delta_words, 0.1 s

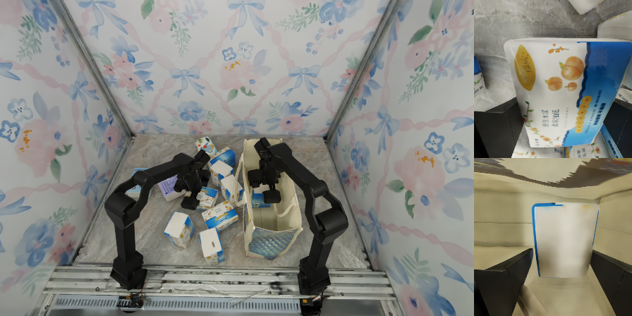R 132 739 446, -1 100 6, -4 -6 100, 71. L -151 821 448, 13 99 -4, 27 1 96, 72. Camera 867, 1 77 63, 100 -1 0

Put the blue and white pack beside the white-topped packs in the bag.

R left 1 up 6 tipaway 0 close 1 L left 2 up 7 near 1 close 41
